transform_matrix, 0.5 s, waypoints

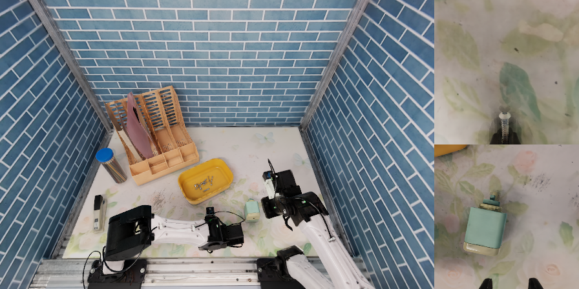R 189 -251 170, 40 11 -91, 27 -96 0, 30. L 109 -37 14, 26 3 -97, 9 -100 -1, 4. Camera -122 -51 901, 63 -1 -77, -1 -100 1
right matrix: 0.877 0.270 0.398 0.189 0.248 -0.963 0.108 -0.251 0.413 0.004 -0.911 0.170; gripper: 0.030
left matrix: 0.963 0.085 0.257 0.109 0.080 -0.996 0.030 -0.037 0.258 -0.008 -0.966 0.014; gripper: 0.004

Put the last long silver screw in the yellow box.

right matrix: 0.878 0.273 0.394 0.189 0.252 -0.962 0.106 -0.251 0.408 0.006 -0.913 0.170
left matrix: 0.965 0.079 0.249 0.129 0.073 -0.997 0.031 -0.038 0.251 -0.012 -0.968 0.108; gripper: 0.001
